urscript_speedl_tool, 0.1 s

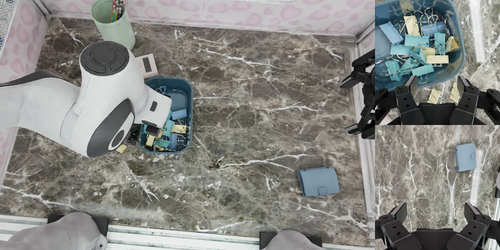R 316 442 163, -1 100 1, -6 1 -100, 85. L -126 635 178, -2 100 -4, -30 -5 -95, 60. Camera 754, 0 96 28, 100 0 0

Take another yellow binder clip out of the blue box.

speedl(in_tool([0.000, 0.000, 0.000, 0.00, 0.00, 0.00]), a=5) # right
rq_move(0) # right
speedl(in_tool([0.000, 0.000, 0.000, -0.02, -0.02, -0.03]), a=5) # left
rq_move(75) # left
